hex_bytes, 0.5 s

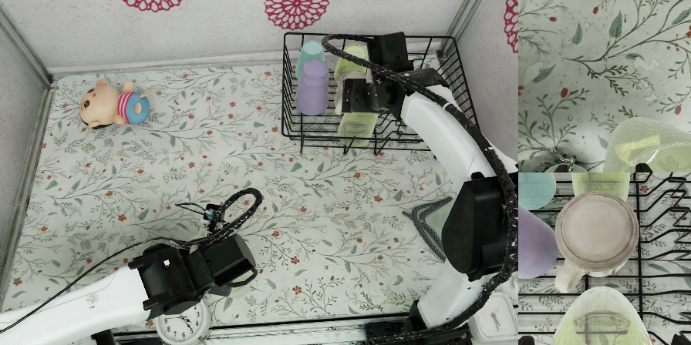R 225 665 534, 3 81 59, 100 0 -5, 82. L -102 727 187, 8 91 41, 98 0 -19, 39. Camera 835, -2 88 47, 100 2 0

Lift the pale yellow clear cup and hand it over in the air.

7FF8008007F57FF8011DA7F97F980580080080090F
